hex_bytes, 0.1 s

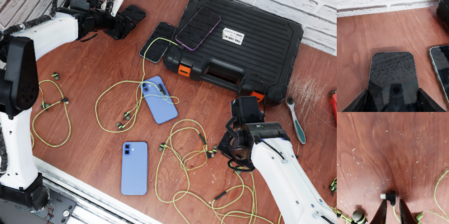R 195 745 117, 4 100 3, 84 -2 -54, 21. L -134 720 544, 48 70 53, 78 -6 -63, 72. Camera 758, 1 95 30, 100 -1 0

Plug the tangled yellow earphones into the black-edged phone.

8047FF80D800800800C739208FF73776D84F763AD0
